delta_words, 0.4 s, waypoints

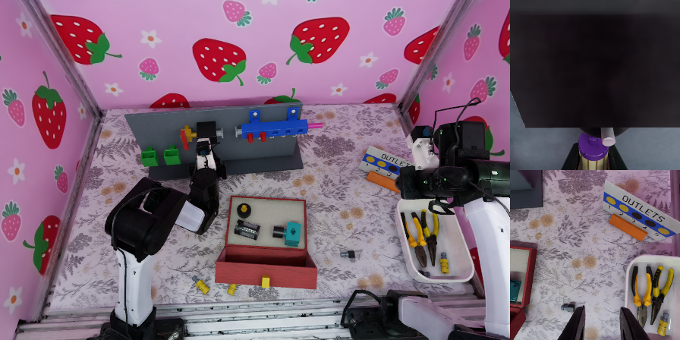R 350 610 365, -2 86 50, 100 0 4, 32. L -137 762 564, -11 10 99, 99 0 11, 19. Camera 874, 1 84 55, 100 -1 0

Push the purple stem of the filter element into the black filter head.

R right 0 open 1 L right 2 up 2 cw 1 close 19
